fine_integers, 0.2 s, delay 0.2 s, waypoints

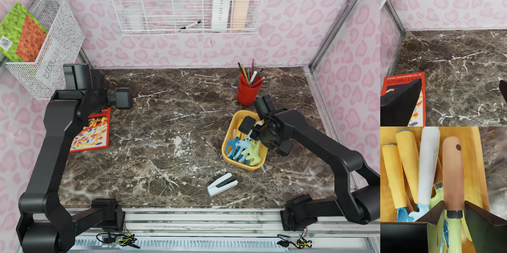R 276 -226 75, 28 -3 -96, -54 -83 -13, 18. L 347 300 272, 76 0 -65, -1 -100 -2, 85. Camera -105 23 813, 52 2 -86, 0 -100 -2
27621,-22636,7509,-29236,8861,-4295,1790,34656,29983,27229,-28486,287,-13029,8543

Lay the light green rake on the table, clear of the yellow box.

27634,-22634,11750,-29162,8928,-4256,0,34649,29975,27231,-28488,292,-13033,8543
